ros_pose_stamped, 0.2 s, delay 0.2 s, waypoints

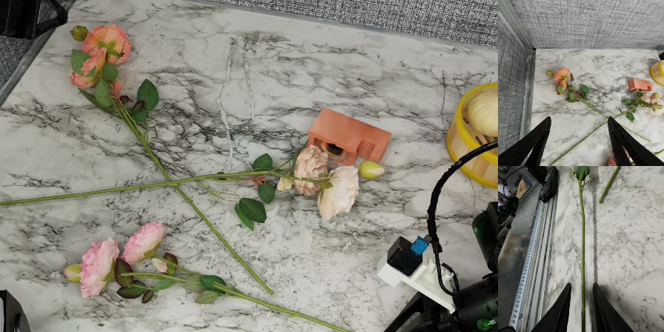R 161 -112 27, -33 72 -61, 86 -5 -52, 30. L 374 401 256, 68 -22 -70, -16 -98 15, 74. Camera -116 -6 711, 58 15 -80, 26 -97 0
right_pose: {position: {x: 0.1607, y: -0.1118, z: 0.0269}, orientation: {x: -0.717, y: -0.539, z: -0.096, w: 0.432}}
right_gripper: {position: 0.0296}
left_pose: {position: {x: 0.3739, y: 0.4006, z: 0.2557}, orientation: {x: 0.920, y: -0.046, z: 0.377, w: 0.100}}
left_gripper: {position: 0.0744}

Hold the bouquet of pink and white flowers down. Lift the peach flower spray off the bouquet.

right_pose: {position: {x: 0.1877, y: -0.1155, z: 0.0696}, orientation: {x: -0.715, y: -0.540, z: -0.100, w: 0.432}}
right_gripper: {position: 0.0305}
left_pose: {position: {x: 0.3579, y: 0.3655, z: 0.2155}, orientation: {x: 0.925, y: -0.172, z: 0.317, w: 0.117}}
left_gripper: {position: 0.0312}
